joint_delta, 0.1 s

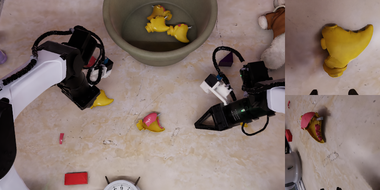R joints 10 103 47 -33 -55 -13, 244 -123 49, -13 81 -58, 33 -51 -79, 14. L joints -19 106 72 -55 -1 22, 315 201 50, 0 1 -100, -65 -76 0, 35. Camera -7 -1 850, 39 4 -92, 2 -100 -4

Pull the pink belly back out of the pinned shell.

R500500500500500500499 L500497494500503500501
